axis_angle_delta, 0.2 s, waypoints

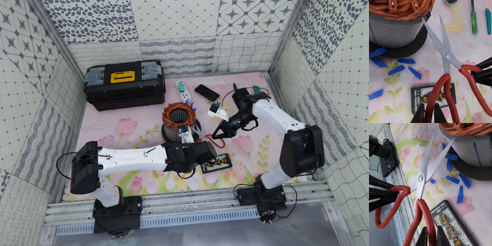R 222 -125 174, -15 74 -66, 74 -36 -57, 9. L 169 -43 172, 62 -29 -73, 6 -91 42, 10. Camera -192 20 930, 54 -2 -84, -7 -100 -2

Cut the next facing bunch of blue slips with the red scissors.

right position: 0.1 -0.1 -0.3; rotation: -0.69 -0.68 0.27 1.4; gripper: 0.0
left position: -0.1 0.1 -0.2; rotation: 0.49 0.81 0.32 0.6; gripper: 0.0
